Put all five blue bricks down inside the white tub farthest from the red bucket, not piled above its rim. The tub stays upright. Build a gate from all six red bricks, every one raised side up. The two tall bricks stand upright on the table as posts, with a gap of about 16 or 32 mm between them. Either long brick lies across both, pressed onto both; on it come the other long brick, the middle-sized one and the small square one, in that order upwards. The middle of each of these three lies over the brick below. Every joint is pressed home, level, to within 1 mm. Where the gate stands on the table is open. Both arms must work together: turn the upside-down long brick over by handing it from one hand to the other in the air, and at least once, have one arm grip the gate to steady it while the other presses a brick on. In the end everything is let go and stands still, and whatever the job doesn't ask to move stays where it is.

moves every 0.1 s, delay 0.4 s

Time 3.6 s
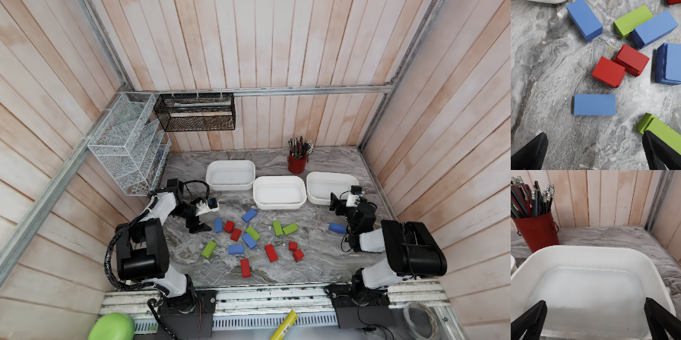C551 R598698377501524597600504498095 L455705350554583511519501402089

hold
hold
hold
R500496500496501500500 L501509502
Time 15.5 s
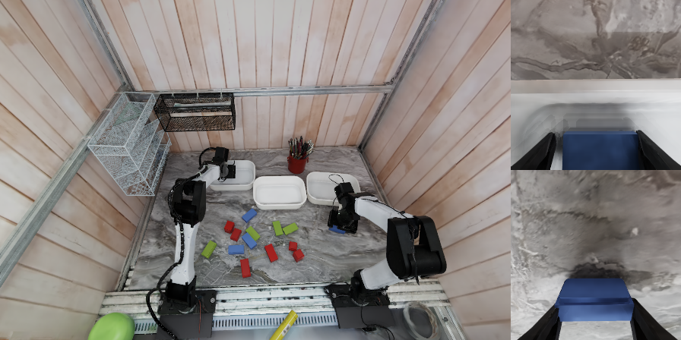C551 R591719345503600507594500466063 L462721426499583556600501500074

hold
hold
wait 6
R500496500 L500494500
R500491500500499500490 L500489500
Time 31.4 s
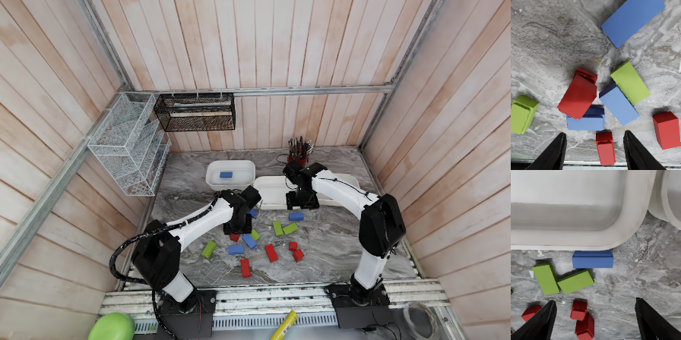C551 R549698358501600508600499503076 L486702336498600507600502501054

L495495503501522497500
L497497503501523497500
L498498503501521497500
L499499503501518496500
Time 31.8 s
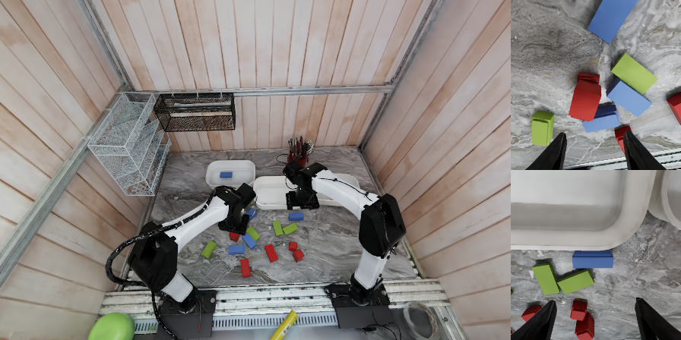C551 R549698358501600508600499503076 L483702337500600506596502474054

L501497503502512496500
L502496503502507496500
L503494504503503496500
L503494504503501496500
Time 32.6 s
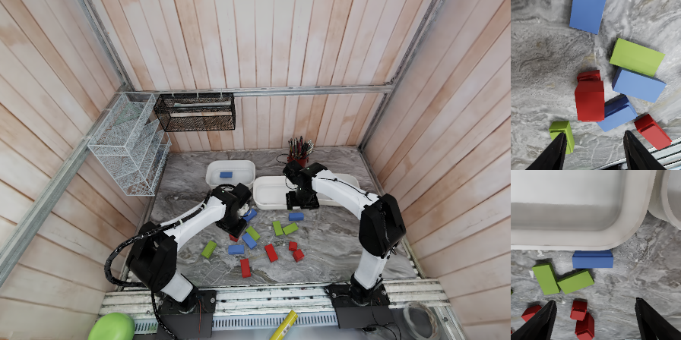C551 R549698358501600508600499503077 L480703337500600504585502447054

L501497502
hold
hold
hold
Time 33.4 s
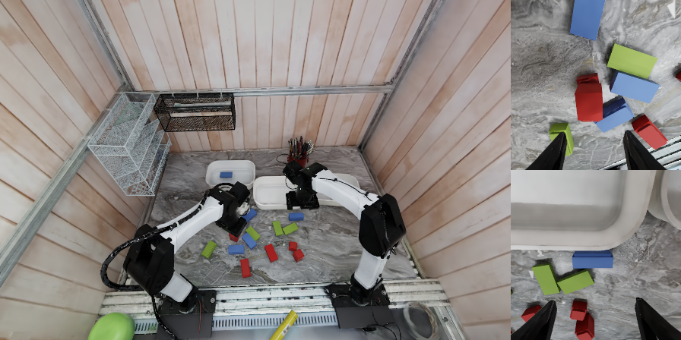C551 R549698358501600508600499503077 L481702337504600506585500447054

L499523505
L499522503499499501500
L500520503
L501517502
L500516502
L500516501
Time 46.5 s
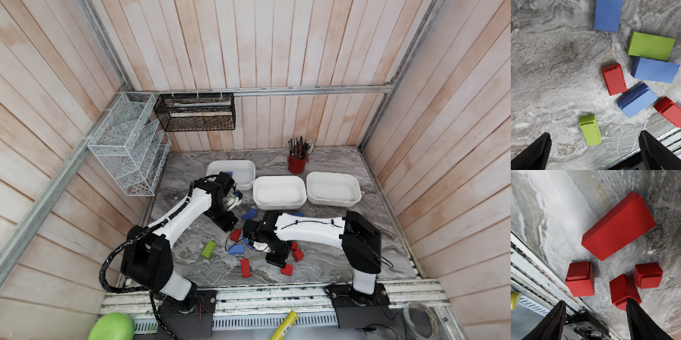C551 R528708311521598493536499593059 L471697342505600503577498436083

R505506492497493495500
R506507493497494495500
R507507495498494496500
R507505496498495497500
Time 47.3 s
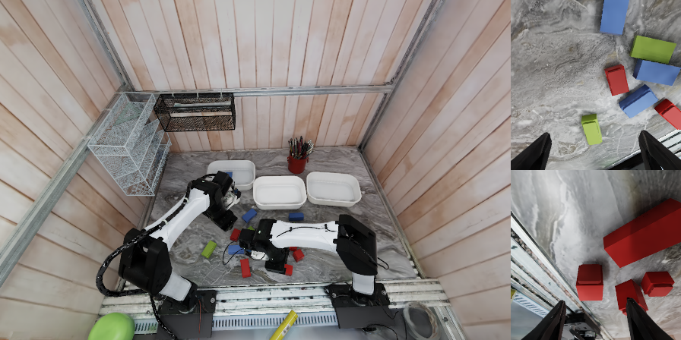C551 R527711307525597494524499597059 L470695343505600506578499438083

R505501497498499497500
R505501497498499497500
R505500497
R504499498
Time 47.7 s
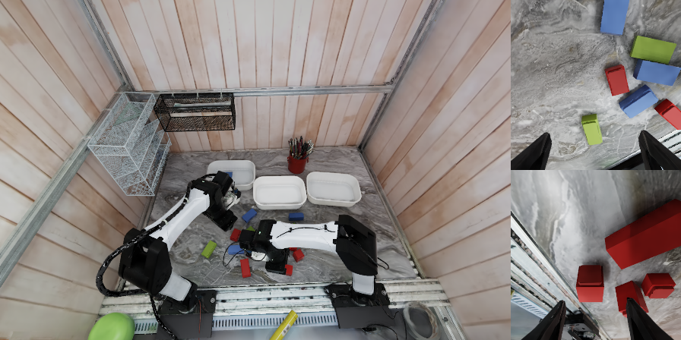C551 R527711307525597495523500597059 L470695343505600506578499438083

R503499498
R502500498
hold
hold
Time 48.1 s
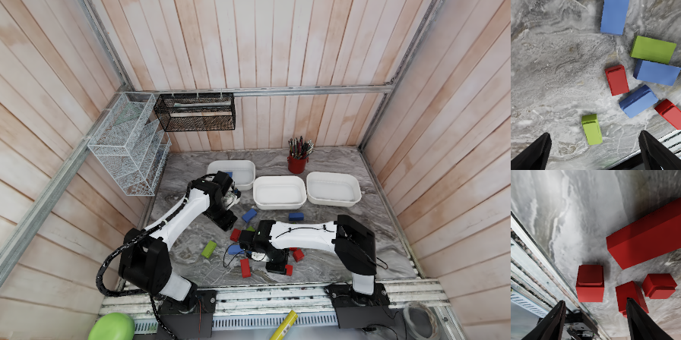C551 R528712307526596494522500598059 L470695343505600506578499438083

hold
hold
R501505499
R502509497
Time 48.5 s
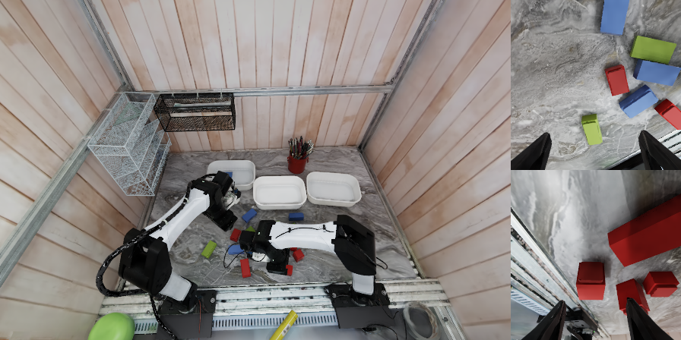C551 R529712307528596494521500598059 L470695343505600506578499438083

R503515497501501501500
R500518497
R497515499502502503500
R494512501502502504500
R494511502502502504500
R495511502502502503500
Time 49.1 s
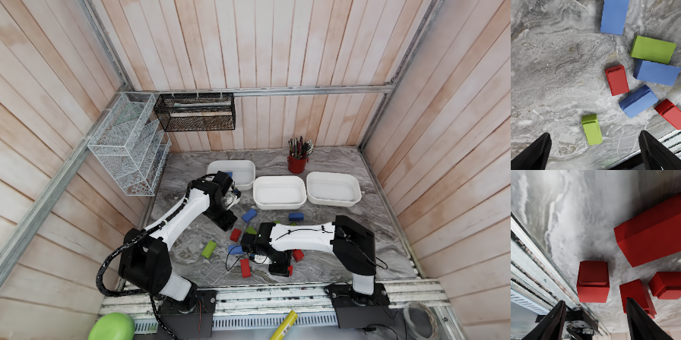C551 R531714305531595493521501598059 L470695343505600506578499438083

R496511502501502503500
R496511502501502503500
R496509502501502503500
R496508502501502503500
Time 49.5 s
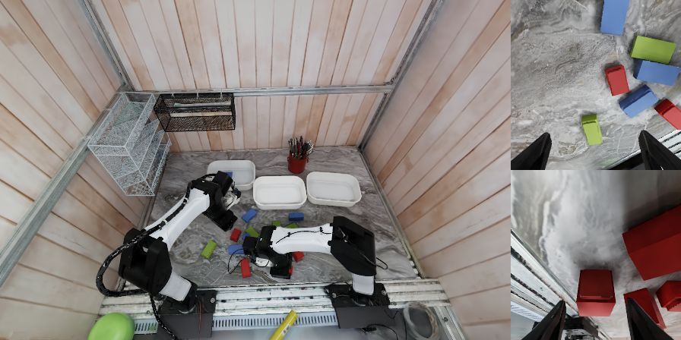C551 R532718304530595493520501598059 L470695343505600506578499438083

R495507503501502503500
R495505502501502503489
R495504503501502502489
R495502502501502502494
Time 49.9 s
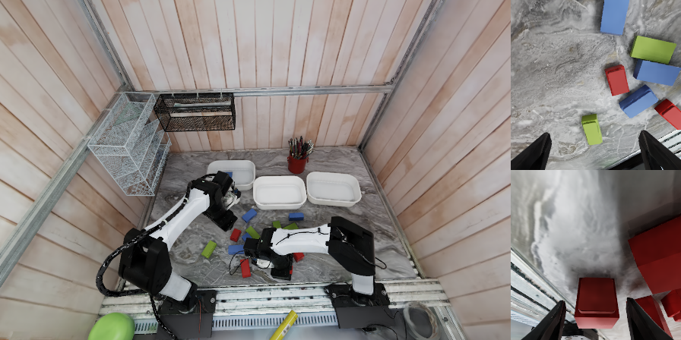C551 R533721304530595493520501598059 L470695343505600506578499438083

R496502502501502502500
R495501503501502503500
R495501503501502503500
R496501502501502502492
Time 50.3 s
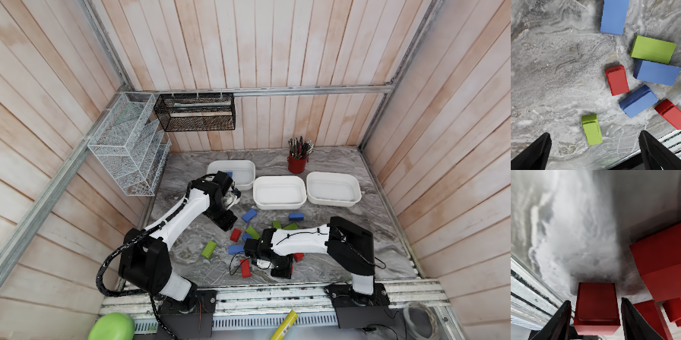C551 R533722304530595493520501598048 L470695343505600506578499438083

R498500501501502501492
R499500501501502501495
hold
hold
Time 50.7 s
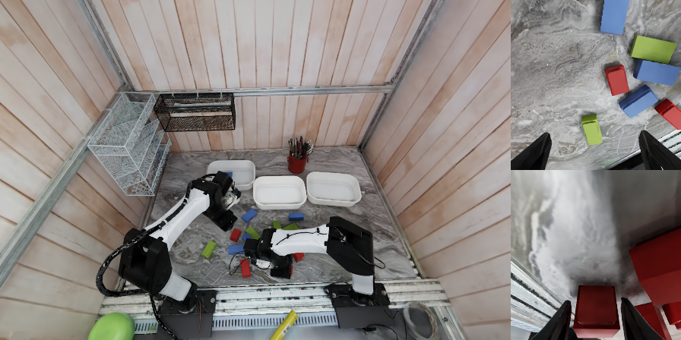C551 R532722304528596494520500598047 L470695343505600506578499438083

hold
R500499500500500500460
R500499500500500500460
R500499500500500500470
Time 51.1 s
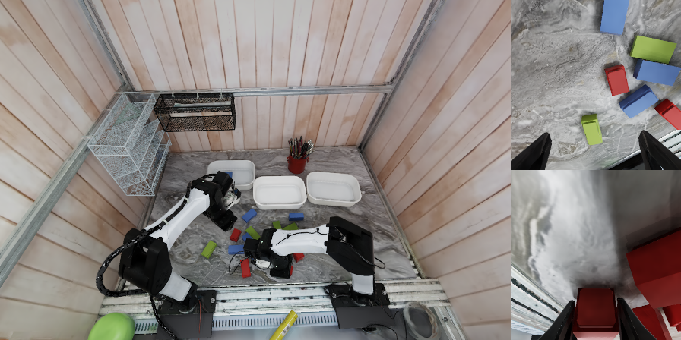C551 R532722305528596494522500598040 L470695343505600506578499438083

R500499500500500500470
R500499500500500500470
hold
hold
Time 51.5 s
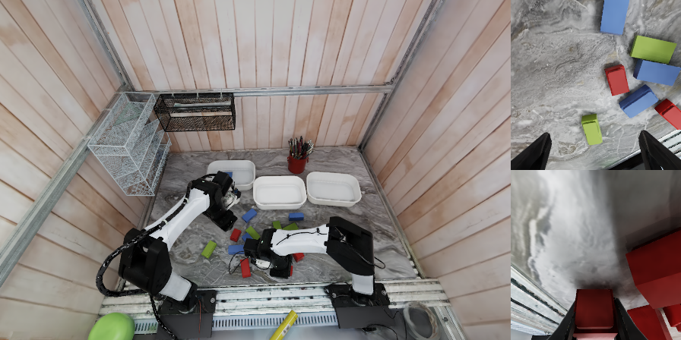C551 R532722305528596494522500598031 L470695343505600506578499438083

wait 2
R500494500
R500489500
R499479500501500504490
R497469501502501508490
R498462505504501515490
R502461508505502519490
R511469513505502522490
R514477518505502523490
R513485523506501525490
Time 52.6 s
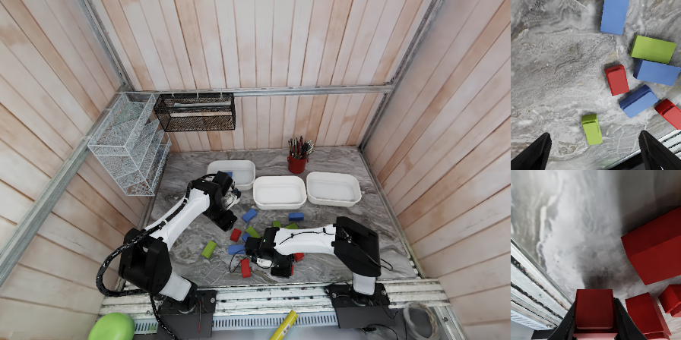C551 R531717305523597495522499597031 L470695343505600506578499438083

R509488525507499526490
R507492527508498528490
R505492529509497529490
R504493530511496529490
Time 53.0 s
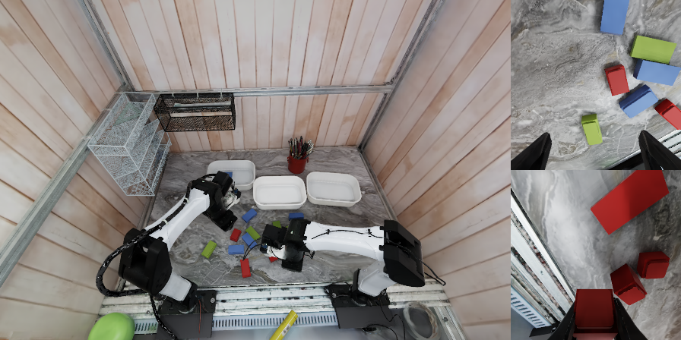C551 R536707308505600499527499596031 L470695343505600506578499438083

R502493531512495530490
R502493531513495530490
R502492531513494530490
R501490531515493531490
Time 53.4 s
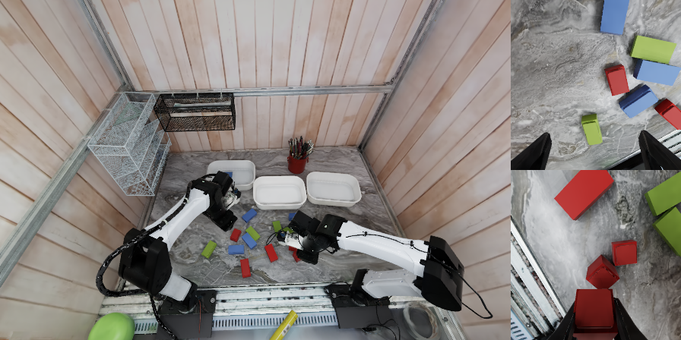C551 R546705316479598506535501594031 L470695343505600506578499438083

R500489532516492531490
R501490531518492531490
R501489531519492531490
R502492531520492531490
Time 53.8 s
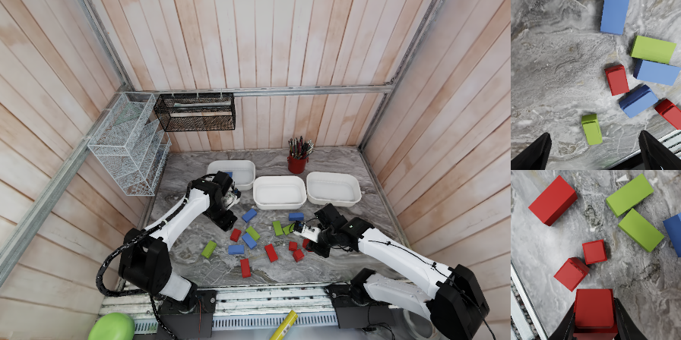C551 R553706324457589515540504592031 L470695343505600506578499438083

R503493531521492531490
R502496529523493530490
R502498526525494528490
R498492520524493521490
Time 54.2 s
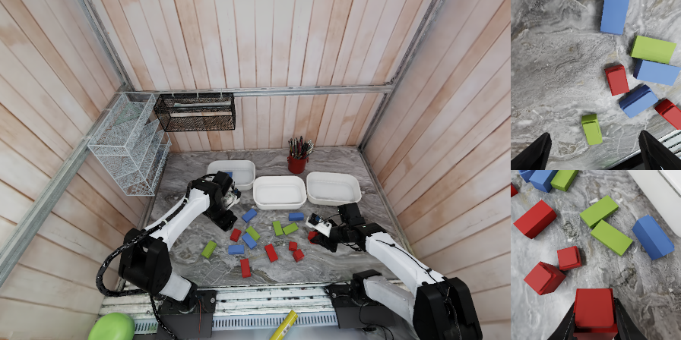C551 R558707332439575524543507590031 L470695343505600506578499438083

R497491519524494517490
R496492517523495515490
R498497511518497513490
R498497509515497510490
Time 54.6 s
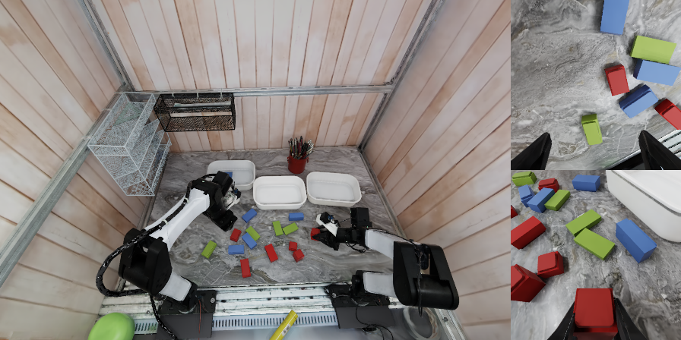C551 R562714338421553530543513589031 L470695343505600506578499438083

R499493510515498508490
R499494509513498506490
R499497505509498505490
R499498505508498504490
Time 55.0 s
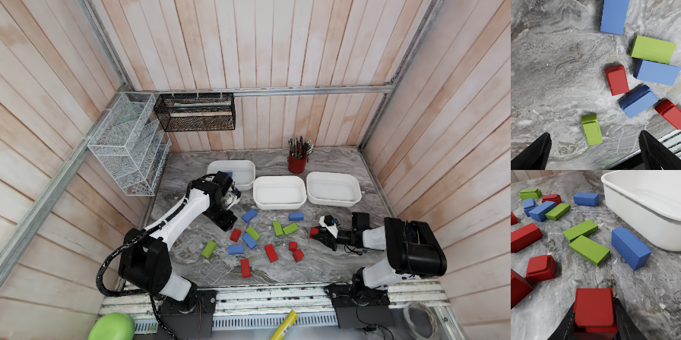C551 R562717341414539534540509591031 L470695343505600506578499438083

R499498504507498503490
R499499502506498503490
R499499501505499502490
R499499500504499502490
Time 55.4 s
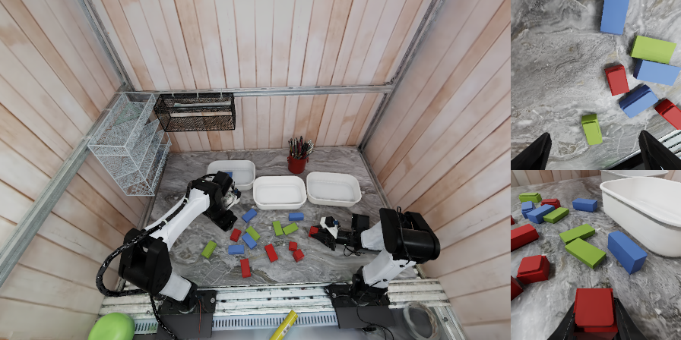C551 R562718342413533536540505592031 L470695343505600506578499438083

R500499500503499502490
hold
hold
hold
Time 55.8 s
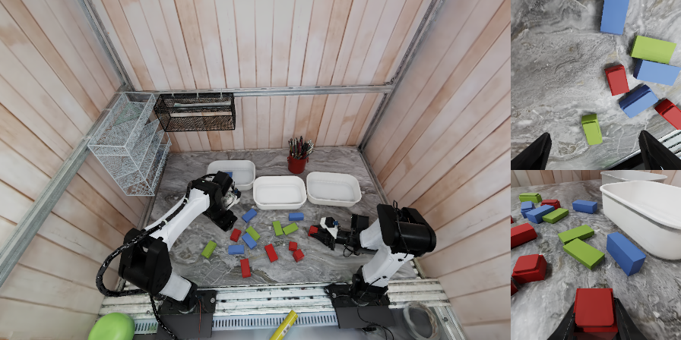C551 R561718343412531536539502592031 L470695343505600506578499438083

hold
hold
hold
hold
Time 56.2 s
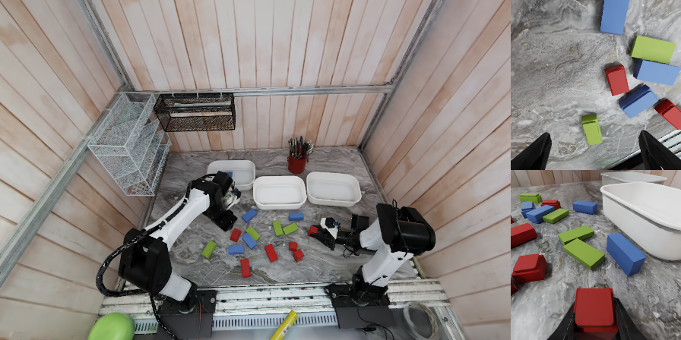C551 R561718343412530537539501592031 L470695343505600506578499438083

hold
hold
R499499500501500500515
R499499500501500500515
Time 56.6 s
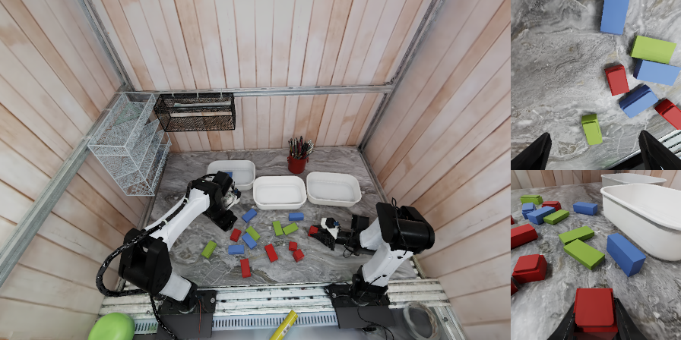C551 R561718343411529536538502592031 L470695343505600506578499438083

R499499500500500500513
hold
hold
hold
hold
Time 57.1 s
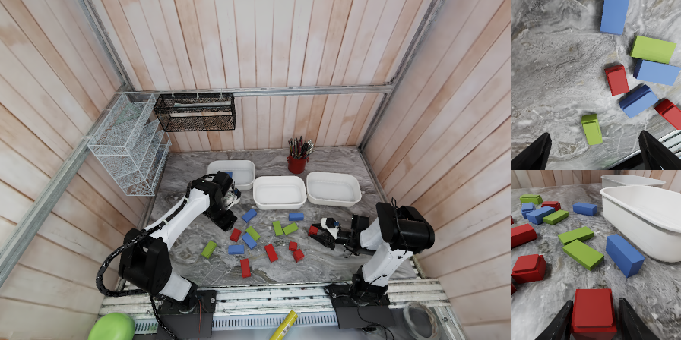C551 R561718343412528537538500592044 L470695343505600506578499438083

hold
R504498498
R508495497
R515489493500500497500
R521485492500499495500
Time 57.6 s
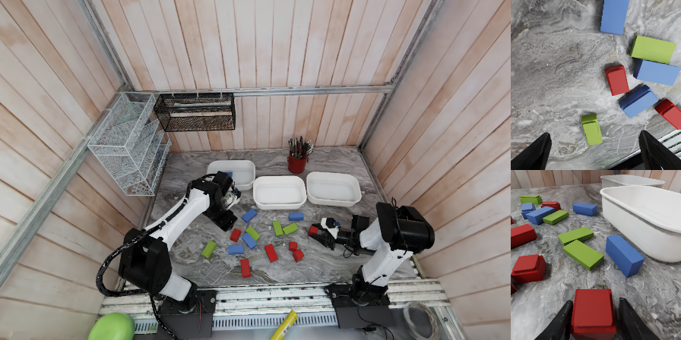C551 R561718343412528537539500592045 L470695343505600506578499438083

R518482485497497490500
R510484475492496487500
R492490467487495482500
R481496467484496478500
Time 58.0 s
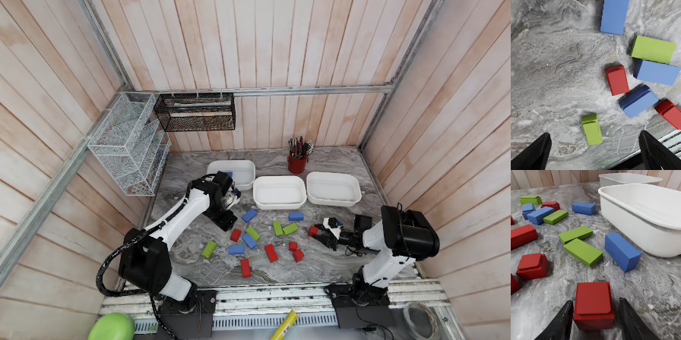C551 R565716343413530538541501591045 L470695343505600506578499438083

R473502471483497475500
R473507475481501474500
R475511480480505473500
R478511486482507472500
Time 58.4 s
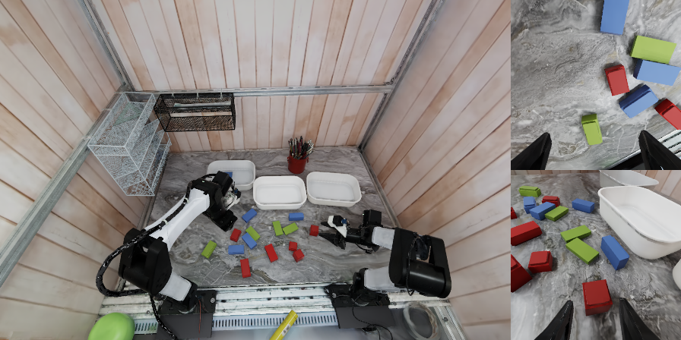C551 R567708340417541537538494592045 L470695343505600506578499438083

R477505493486508471500
R476500499491508470500
R474499500493507471500
R474499500495507471500
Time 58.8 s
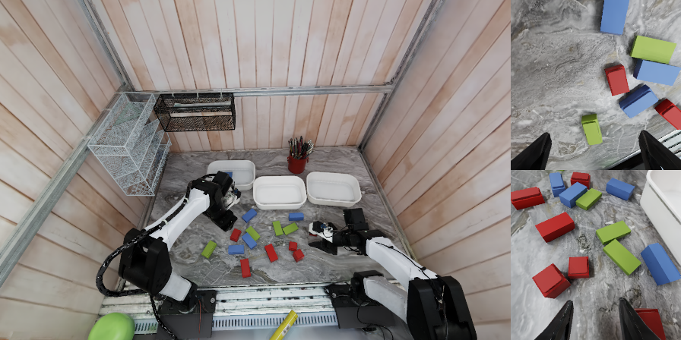C551 R554708329425563520525498597045 L470695343505600506578499438083

R486500504498507478500
R484498503500505480514
R479496501501502480514
R476495499501500482507
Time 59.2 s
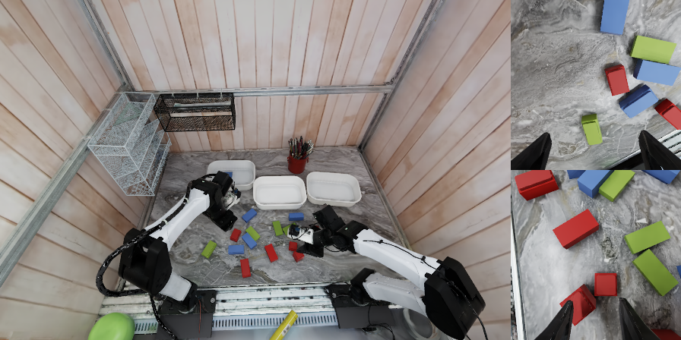C551 R542708323445583508520504598045 L470695343505600506578499438083

R472494497502498483512
R474494496502497483512
R472495495502496483507
R469494493502494485513
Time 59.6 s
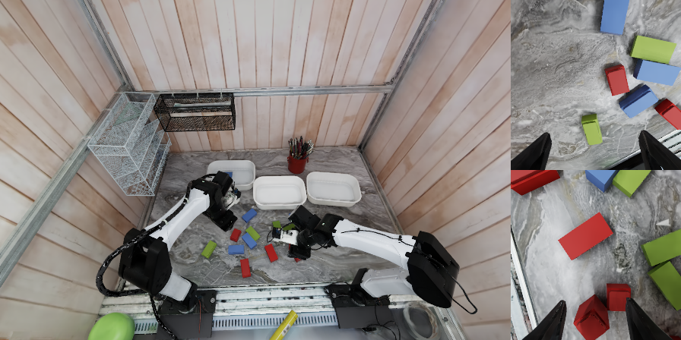C551 R533709320463593503519504598058 L470695343505600506578499438083

R470494493502493485513
R470494493502492485507
R468495491503490486505
R469497490503489486505
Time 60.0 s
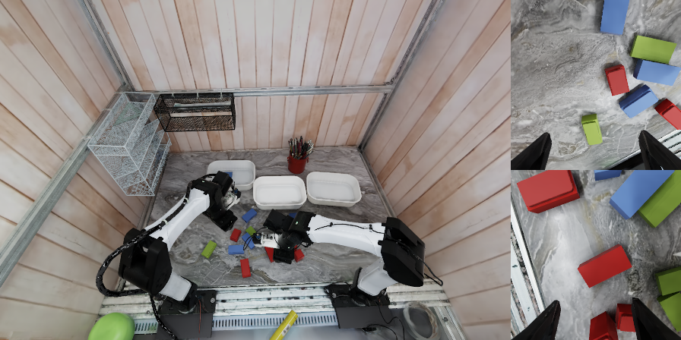C551 R521708317476597500513503599072 L470695343505600506578499438083

R476498491503490488500
R479499493503490489500
R485500495504491490500
R486500497504491492500
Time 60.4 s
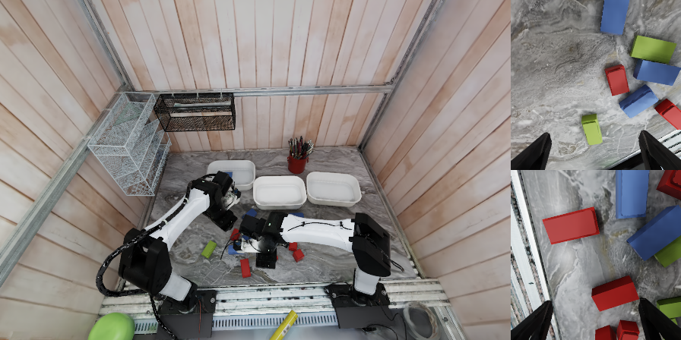C551 R508706313487599498503503600085 L470695343505600506578499438083

R489502497504491493500
R492502498504491494500
R493502499504492495500
R496501501504493496500
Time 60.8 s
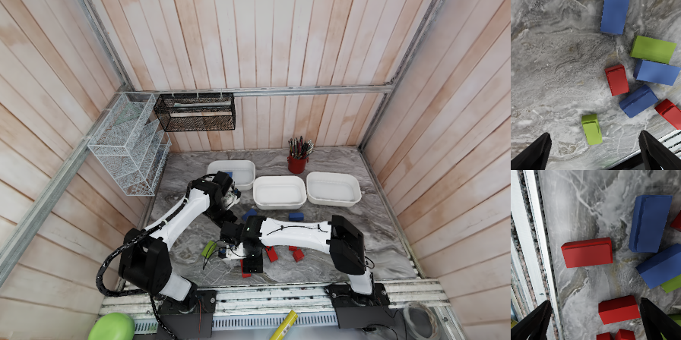C551 R498706310494600497495503600086 L470695343505600506578499438083

R497503502503494497500
R496504502503493497500
R494505502504493497500
R494504501504494497500
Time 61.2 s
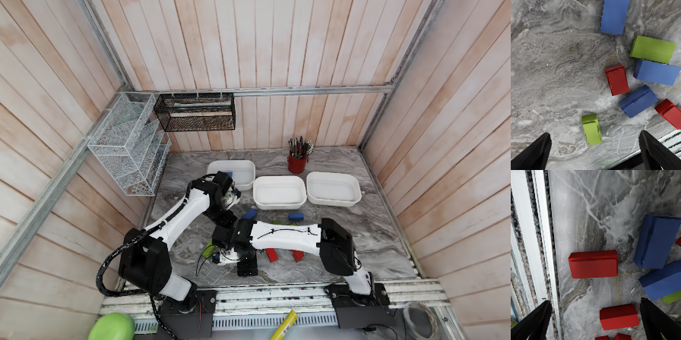C551 R494707308497600497490503599086 L470695343505600506578499438083

R496504501504494497500
R498504502503494498500
R499503503503494498500
R499503504504495498500
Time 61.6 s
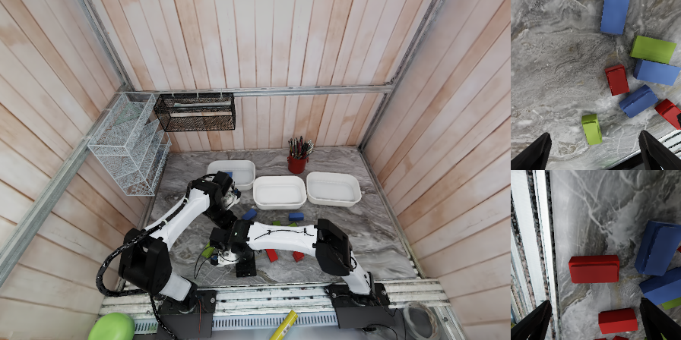C551 R493709308499600497487503599086 L470695343505600506578499438083

R500503504504496498500
R500502504504496498500
R499502504503496498500
R499502504503496498500
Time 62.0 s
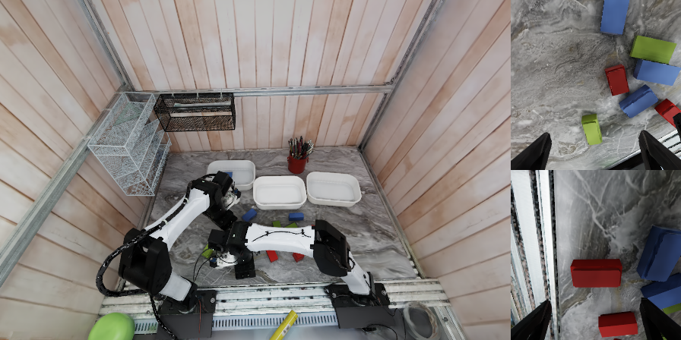C551 R492709307499600497485503599086 L470695343505600506578499438083

R499502503503497498500
R500500502502498499500
hold
hold
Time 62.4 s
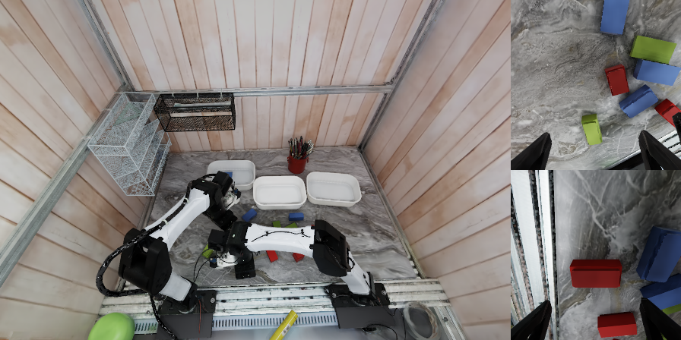C551 R492710307500600497484502599086 L470695343505600506578499438083

hold
hold
hold
hold
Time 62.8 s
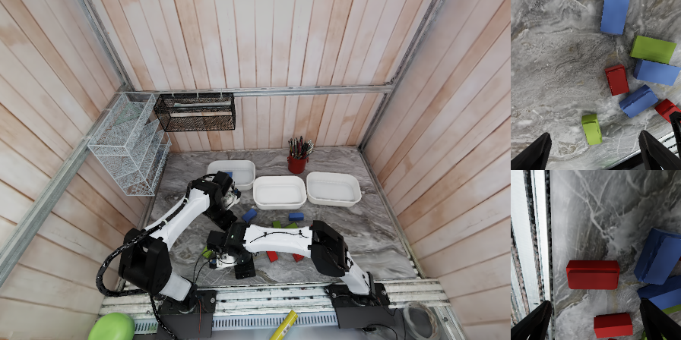C551 R492710308501600500482501598086 L470695343505600506578499438083

R500505499
R501510499
R501517499
R502522499
R502520499
R500519499
R500518499
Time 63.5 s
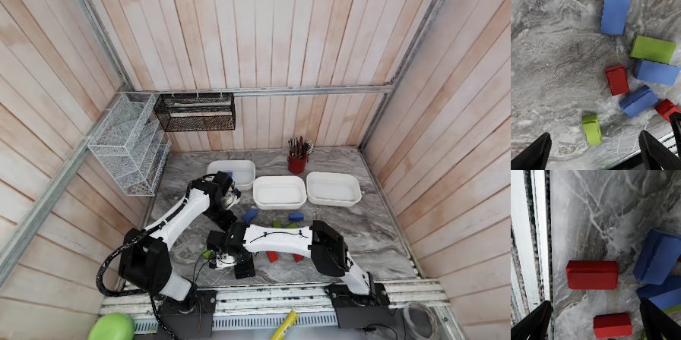C551 R492710308501600500481500598086 L470695343505600506578499438083

R501516499
R501516499
R501516499
R502514499
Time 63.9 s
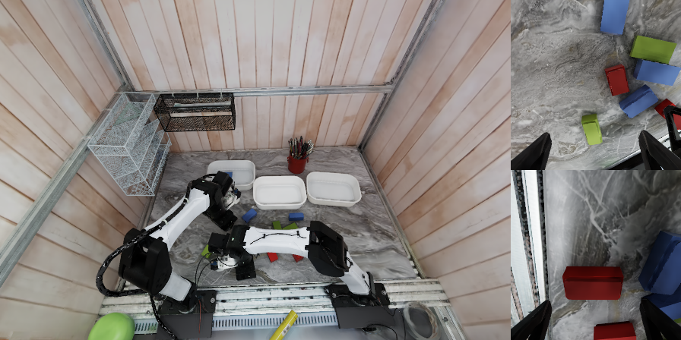C551 R492715308501600500481500598086 L470695343505600506578499438083

R503514499
R503513499
R502511499500500499494
R503510499500500499494
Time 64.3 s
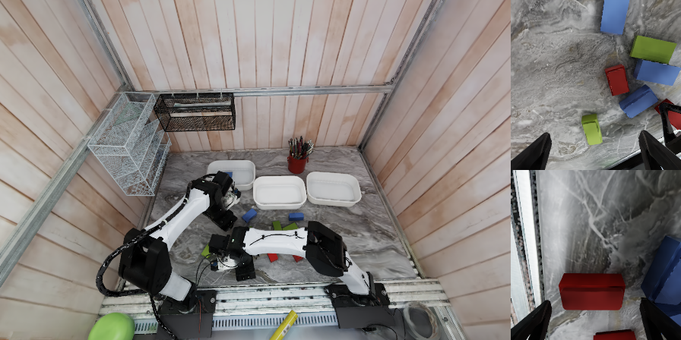C551 R492718308500600500481500598086 L470695343505600506578499438083

R503508499
R503507498
R503507498
R503507498
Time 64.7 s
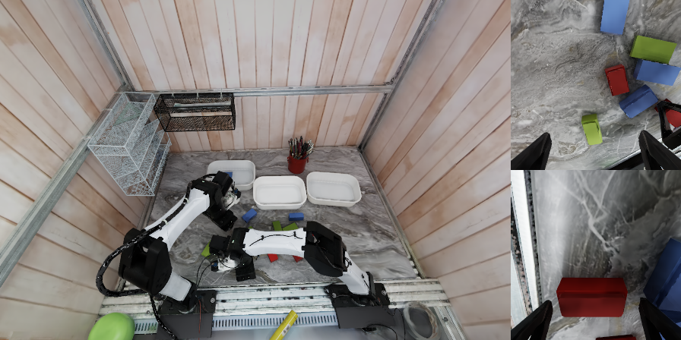C551 R492719308500600500481500598082 L470695343505600506578499438083

R503506499500500499491
R502504499500500500491
R501502500500500500495
hold
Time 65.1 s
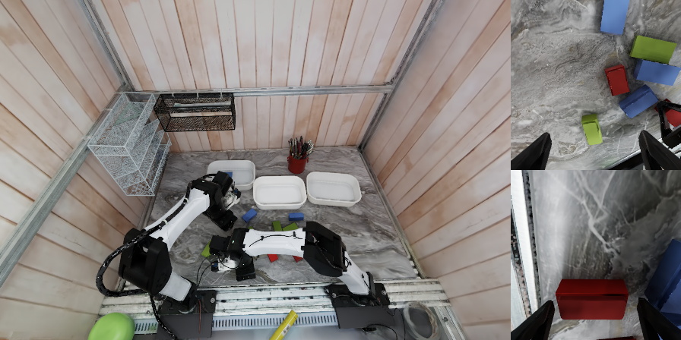C551 R492720308500600500481500598081 L470695343505600506578499438083

hold
hold
R499499500500500500460
R499499500500500500460
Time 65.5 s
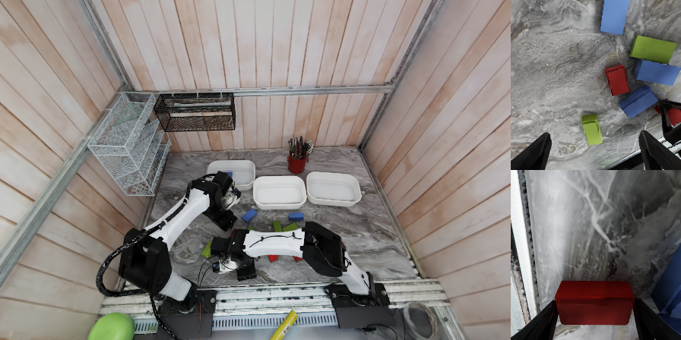C551 R493721307501600500481501598072 L470695343505600506578499438083

R499499500500500500460
R499499500500500500460
R499499500500500500460
R499498500
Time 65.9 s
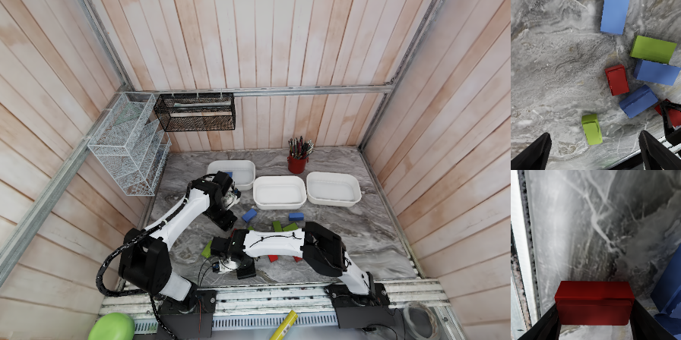C551 R493721307501600500481500598063 L470695343505600506578499438083

R499497500
R499497500
R500497500
hold
hold
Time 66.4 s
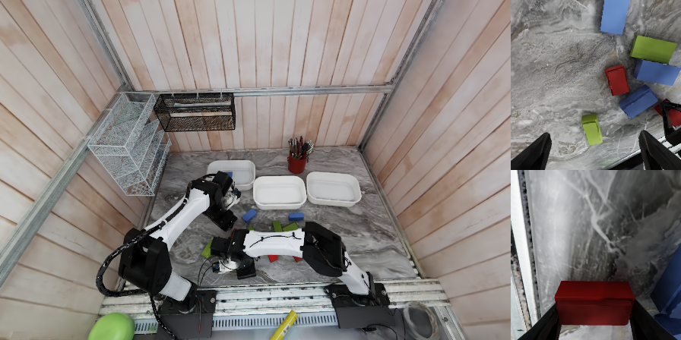C551 R493721307501600500481500598063 L470695343505600506578499438083

hold
hold
hold
hold
